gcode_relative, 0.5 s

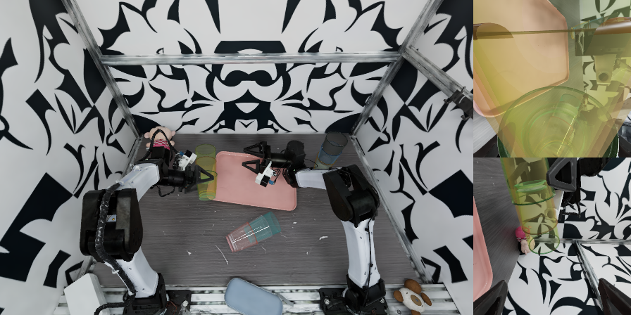R 452 20 170, 8 100 3, -7 -3 100, 90. L 368 173 133, 16 -87 -47, -14 -49 86, 80. Camera -52 64 802, 62 -1 -78, -1 -100 0

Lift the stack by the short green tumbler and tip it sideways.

T1 G91 G1 X2.7 Y18.4 Z0.8 A-0.8 B-2.4 C2.2 S90.0
T2 G91 G1 X-6.7 Y-5.7 Z2.0 A-3.6 B3.8 C-2.5 S39.0
